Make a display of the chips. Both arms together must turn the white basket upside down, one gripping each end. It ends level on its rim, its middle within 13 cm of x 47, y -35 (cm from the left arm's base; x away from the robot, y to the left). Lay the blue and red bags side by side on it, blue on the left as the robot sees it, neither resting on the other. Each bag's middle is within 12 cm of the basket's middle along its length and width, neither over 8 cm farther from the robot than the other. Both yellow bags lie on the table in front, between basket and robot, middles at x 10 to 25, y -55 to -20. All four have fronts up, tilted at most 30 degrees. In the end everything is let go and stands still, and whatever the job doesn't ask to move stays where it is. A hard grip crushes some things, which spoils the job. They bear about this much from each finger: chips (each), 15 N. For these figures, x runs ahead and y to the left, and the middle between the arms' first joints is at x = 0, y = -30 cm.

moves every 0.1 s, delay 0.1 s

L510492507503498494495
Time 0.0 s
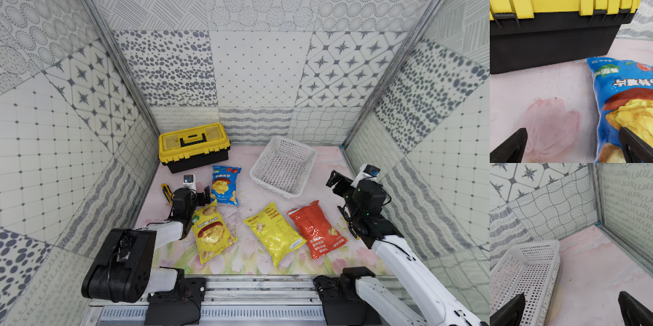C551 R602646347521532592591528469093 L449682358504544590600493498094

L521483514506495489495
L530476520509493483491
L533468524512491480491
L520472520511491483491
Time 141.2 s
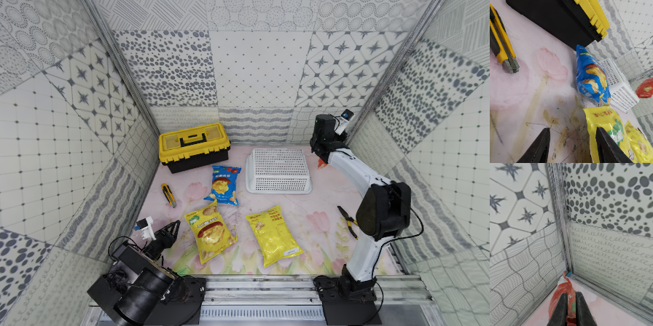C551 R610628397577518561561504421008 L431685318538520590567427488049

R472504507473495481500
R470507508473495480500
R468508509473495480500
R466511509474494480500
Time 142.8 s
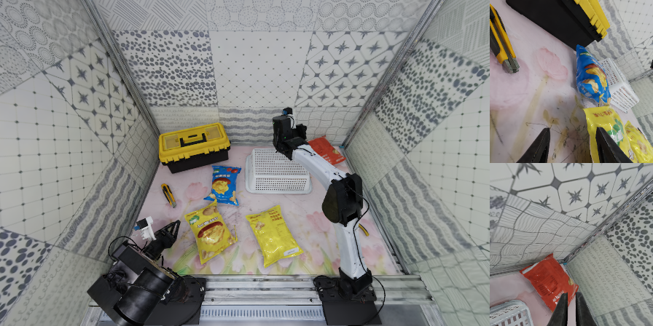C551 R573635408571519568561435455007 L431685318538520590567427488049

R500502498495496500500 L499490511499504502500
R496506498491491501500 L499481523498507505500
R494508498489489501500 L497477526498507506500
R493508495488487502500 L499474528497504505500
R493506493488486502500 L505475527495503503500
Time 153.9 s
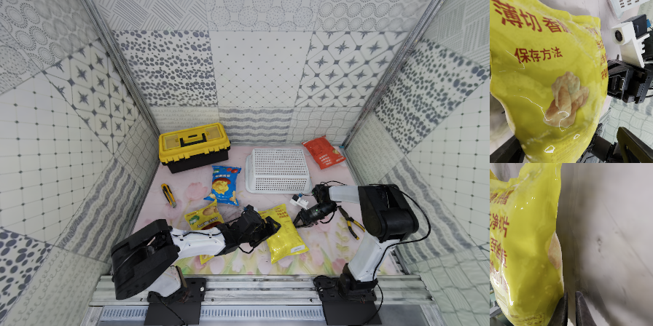C551 R555700315426561472558579519007 L533688308573563526559422521091

L511476506501499496500
L512475506502499495500
L513475506503500494500
L513474506503500494500
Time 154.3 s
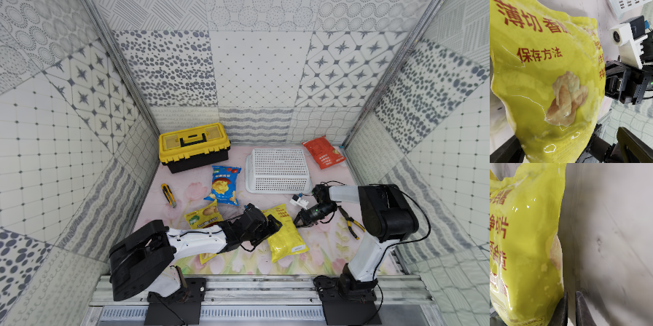C551 R555700315426561472558579519007 L533686308572565526561424522091

L513473507503500493500
L513474507503500493500
L514473507503500492500
L514473507504500492500
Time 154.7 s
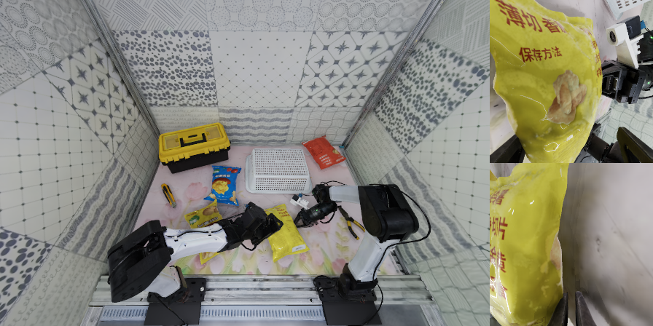C551 R556700315426561472558579519007 L534684309571566526562425523091

L514474506504500492500
L514475506504500492500
L513477506504499492500
L513478507504499492500
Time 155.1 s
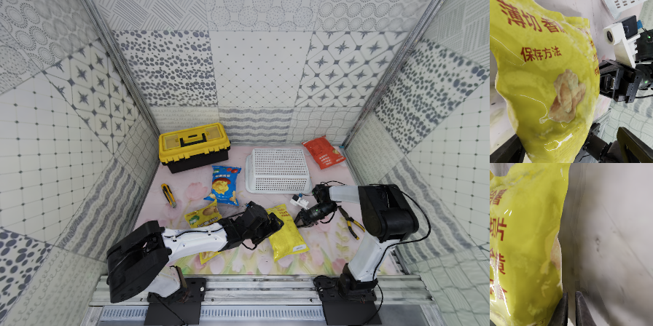C551 R556700315426561472559579519007 L534683309571566525562425523091

L513478507504499492500
L512479507504500492500
L512480506504500492500
R499499500 L511482505503500492500
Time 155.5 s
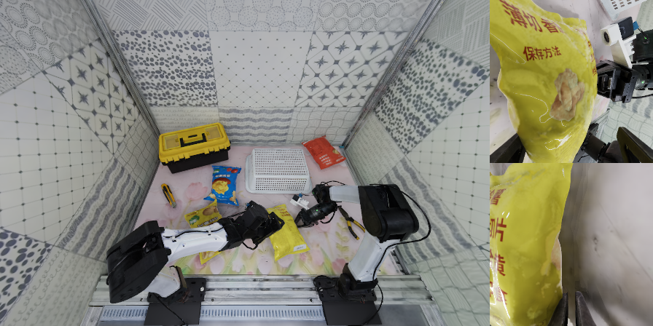C551 R556701315427562472559578519007 L535682309571565526561424523091

R498499500 L510485505503500493500
R498498499 L509488504503500494500
R497498499 L507490503502500495500
R496497499 L506491503502500496500
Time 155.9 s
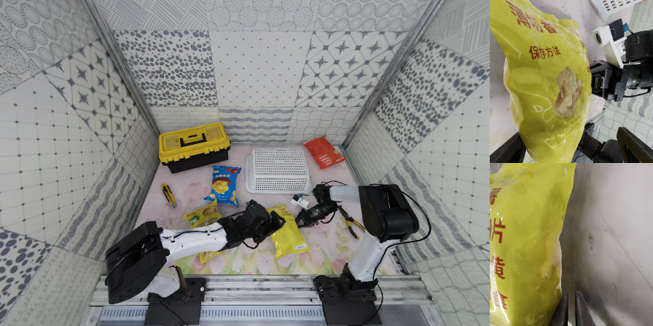C551 R557701315427563472560578519007 L536680309573563527559423522091

R496497499 L505492503502500496500
R496497499 L505493503502501497500
R496497499 L505494503502501497500
R496497499 L505495502502501497500
